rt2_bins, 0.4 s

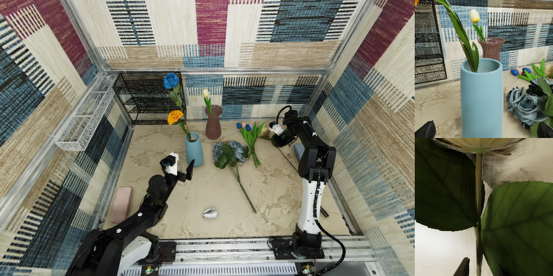R 509 -350 41, 19 7 -98, 44 -90 2, 26. L 329 172 202, 92 -39 -1, -39 -92 0, 90. Camera -85 59 870, 62 0 -78, -2 -100 -2

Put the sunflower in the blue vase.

0 128 129 129 128 128 127 183 128 128 128 128 128 128 0
